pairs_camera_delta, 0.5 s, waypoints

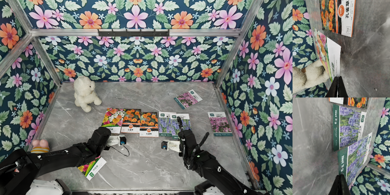R 185 216 864, 0 -12 99, 0 -99 -12, 3. L -205 189 895, 8 -21 97, -5 97 22, 3. Camera 885, 0 -63 -77

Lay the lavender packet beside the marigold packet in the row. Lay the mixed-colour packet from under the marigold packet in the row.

R: position x=+31 y=-18 z=+40 rotation rx=-0.6 ry=-0.2 rz=-1.1 grip=-3 | L: position x=+2 y=+22 z=+16 rotation rx=-0.6 ry=-3.5 rz=-2.0 grip=-3
